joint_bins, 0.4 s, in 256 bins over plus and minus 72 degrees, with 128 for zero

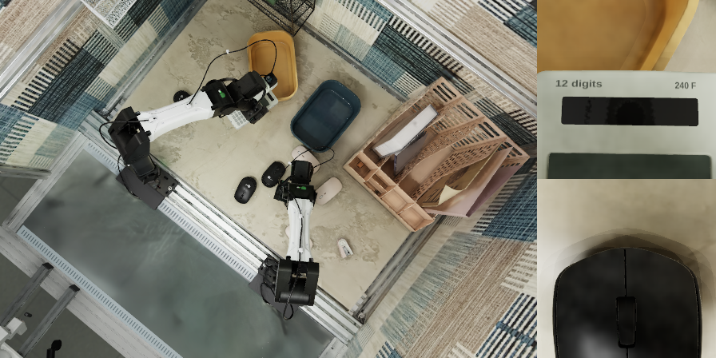R joints 33 100 63 -53 0 14, 249 -146 39, -2 0 -100, 33 -94 0, 85. L joints -22 105 82 -42 -1 -5, 412 143 116, 40 -13 -91, -29 -96 2, 79. Camera 202 -97 1187, 3 5 -100, 62 -79 -2

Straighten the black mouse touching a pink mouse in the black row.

128 131 125 133 128 128 232 133 182 214 89 101 75 172
